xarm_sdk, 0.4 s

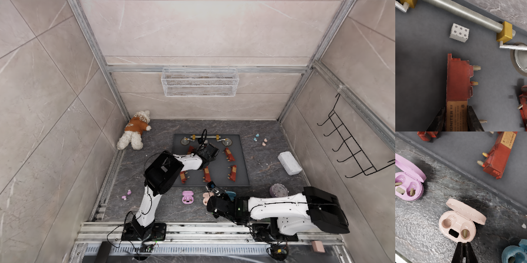R 128 -24 66, 49 32 -81, 54 -84 0, 4. L 418 -5 35, 67 -15 -73, 15 -93 34, 23. Camera -121 62 902, 64 0 -77, 0 -100 1
right.set_servo_cartesian([127.9, -23.5, 65.9, -179.9, -36.0, 32.7])
right.set_gripper_position(36)
left.set_servo_cartesian([418.5, -4.7, 34.9, 155.1, -36.6, 24.9])
left.set_gripper_position(209)

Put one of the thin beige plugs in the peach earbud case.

right.set_servo_cartesian([136.7, -20.3, 68.8, -181.0, -37.8, 31.0])
right.set_gripper_position(0)
left.set_servo_cartesian([418.4, -5.0, 34.9, 155.1, -36.6, 24.9])
left.set_gripper_position(163)
